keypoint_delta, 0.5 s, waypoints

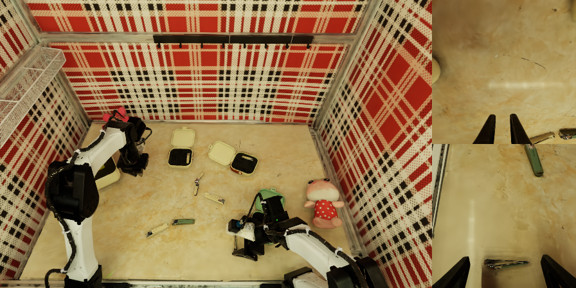R 77 839 278, -71 70 5, 9 1 100, 79. L -294 793 516, -1 100 -1, 100 1 -3, 15. Camera 883, 1 76 64, 100 -1 0

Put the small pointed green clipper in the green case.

R499526500501504499506504508 L500500500496500500505500500
